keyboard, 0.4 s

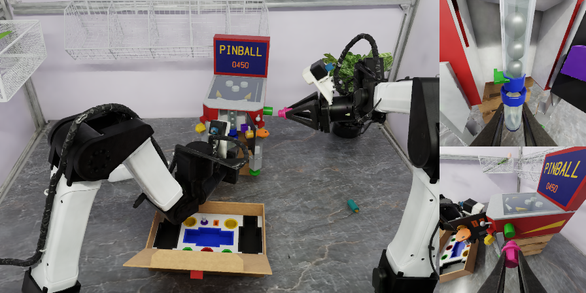R 167 450 760, -92 26 29, 31 1 95, 19. L 25 546 747, 42 7 91, 91 -2 -42, 24. Camera 678, 0 58 81, 100 0 0

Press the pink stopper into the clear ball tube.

R> a4 w1 x12 L> x11
